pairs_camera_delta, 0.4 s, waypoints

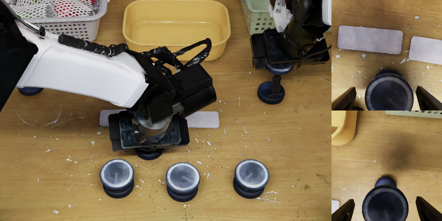R 228 -99 889, -5 26 96, 99 -11 8, 88. L -35 51 841, -11 26 96, 99 -9 13, 86. Camera 726, 0 -63 -78

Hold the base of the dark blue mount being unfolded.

R: grip=+1 | L: position x=+2 y=+3 z=+5 rotation rx=+0.7 ry=+1.0 rz=-1.0 grip=-2
